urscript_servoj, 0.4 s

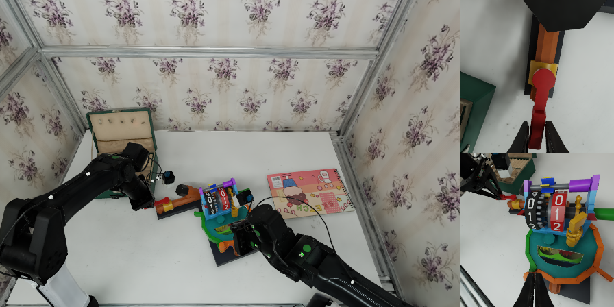R joints 46 54 40 -25 2 21, 210 -85 177, 56 55 -62, 52 -82 -25, 0. L joints -15 101 76 -55 8 46, 337 187 87, 13 -18 -98, -88 -47 -3, 17. Camera -113 -62 867, 65 -1 -76, 0 -100 2
servoj([0.7981, 0.9507, 0.7030, -0.4422, 0.0280, 0.3615]) # right
rq_move(255) # right
servoj([-0.2702, 1.7635, 1.3189, -0.9588, 0.1390, 0.8001]) # left
rq_move(208) # left

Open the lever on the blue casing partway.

servoj([-0.3587, 1.7046, 1.1944, -0.9101, 0.0667, 0.3209]) # left
rq_move(212) # left
